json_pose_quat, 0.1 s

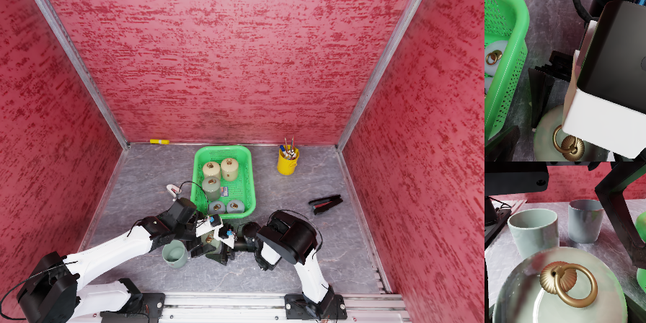R 197 57 55, 8 97 -21, 100 -9 0, 88. L 205 60 107, 17 -61 -77, -96 -27 0, 88. Camera -96 -51 923, 62 0 -78, 1 -100 1
{"right": {"position": [0.197, 0.057, 0.055], "rotation": [0.425, -0.575, -0.525, -0.462], "gripper": 0.088}, "left": {"position": [0.205, 0.060, 0.107], "rotation": [0.204, 0.749, -0.570, 0.267], "gripper": 0.088}}

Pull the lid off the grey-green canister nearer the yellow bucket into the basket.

{"right": {"position": [0.196, 0.057, 0.051], "rotation": [0.426, -0.577, -0.526, -0.457], "gripper": 0.089}, "left": {"position": [0.203, 0.061, 0.106], "rotation": [0.205, 0.751, -0.571, 0.260], "gripper": 0.089}}
